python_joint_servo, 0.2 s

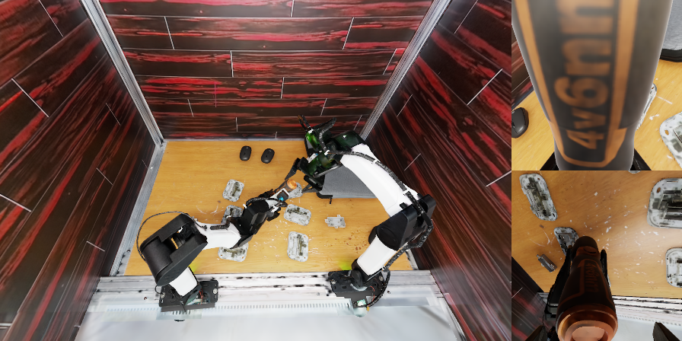R joints 23 98 102 -79 -26 57, 289 -93 236, 0 49 -87, -48 -76 -43, 75. L joints -55 93 36 40 -19 23, 300 -24 140, 78 -55 -29, -62 -64 -46, 40. Camera -109 90 862, 60 -5 -80, -7 -100 1
right.servo_j([0.407, 1.709, 1.775, -1.378, -0.449, 0.986])
right.gripper.move(0.075)
left.servo_j([-0.952, 1.626, 0.637, 0.697, -0.334, 0.401])
left.gripper.move(0.040)

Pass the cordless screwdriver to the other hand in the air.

right.servo_j([0.436, 1.689, 1.673, -1.224, -0.456, 1.031])
right.gripper.move(0.076)
left.gripper.move(0.000)
